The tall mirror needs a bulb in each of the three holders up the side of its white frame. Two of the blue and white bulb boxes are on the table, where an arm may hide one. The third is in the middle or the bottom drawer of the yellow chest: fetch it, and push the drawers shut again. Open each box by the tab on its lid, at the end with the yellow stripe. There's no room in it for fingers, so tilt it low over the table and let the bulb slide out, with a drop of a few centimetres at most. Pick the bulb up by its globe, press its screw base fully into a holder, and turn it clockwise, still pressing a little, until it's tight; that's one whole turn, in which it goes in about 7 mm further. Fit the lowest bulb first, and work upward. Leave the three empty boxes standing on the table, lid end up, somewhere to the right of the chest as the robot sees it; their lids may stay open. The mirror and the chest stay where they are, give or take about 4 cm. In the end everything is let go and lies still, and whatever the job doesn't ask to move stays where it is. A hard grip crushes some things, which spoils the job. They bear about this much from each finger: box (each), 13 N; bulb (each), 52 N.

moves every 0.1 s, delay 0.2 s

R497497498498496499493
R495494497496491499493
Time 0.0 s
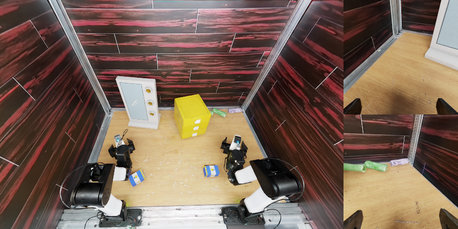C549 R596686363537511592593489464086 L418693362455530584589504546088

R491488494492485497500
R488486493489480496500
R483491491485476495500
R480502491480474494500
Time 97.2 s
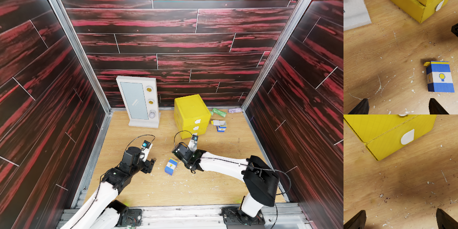C549 R526695348513572569595510472080 L469680332536567564588499452070

R484500475492505497500 L492469503508507496500
R488501473490506497500 L494469501508508496500
R488503472489507496500 L491469500508509496500
R477501469487507497500 L484464502509507495500
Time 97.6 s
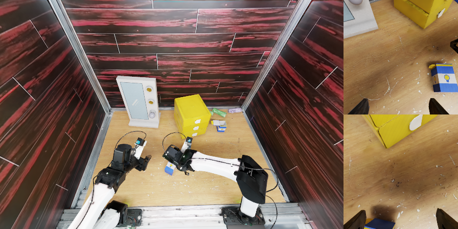C549 R516693342514577563594510466080 L463674334538563567587499451070

R485503472490505497500 L492468501508507495500
R489504471488505496500 L493466500509509495500
R491504471487506496500 L491465500509510495500
R486503473487506496500 L487464501509508495500
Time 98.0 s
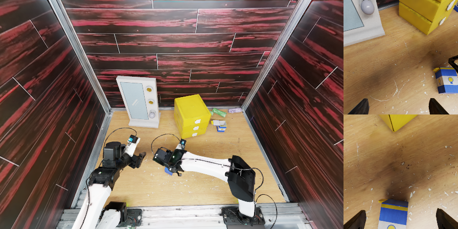C549 R507693336514581557592510463080 L457668335541559569587498451070

R487507472485506497500 L496471499508509497500
R494510474485506496500 L506481496506510497500
R498511478485506495500 L509487495504508498500
R501510481487505495500 L508488496504506498500
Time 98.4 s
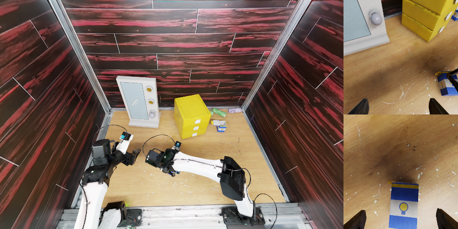C549 R498694331512587547590510458080 L452662337543555572586498450070

R506511485490503495500 L506487497504505499500
R510511488492502494500 L505487498504504499500
R512511491493502494500 L504488498504503499500
R513513494494502494500 L503491499503502499500
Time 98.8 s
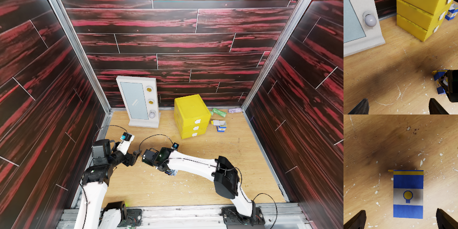C549 R496696328512591539588508454080 L453662336546554570584498446070

R514515496494502493500 L501495499
R513515496495502493500 L500497500
R514515497495502493500
R513513498496502494500
